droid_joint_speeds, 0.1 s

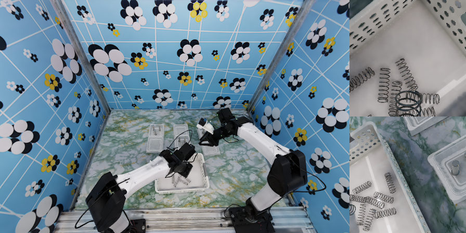R joints 14 95 79 -54 -41 -34, 330 -111 194, 9 70 -71, 84 -44 -32, 31. L joints -55 94 69 -42 -1 -14, 224 -4 122, 24 -31 -92, -66 -74 8, 15. Camera -74 84 878, 66 -7 -75, -10 -99 1

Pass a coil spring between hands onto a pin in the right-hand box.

[0.00, 0.00, 0.00, 0.00, 0.00, 0.00, 0.66, 0.25, 0.11, -0.32, 0.99, 0.27, 0.12, 1.00]
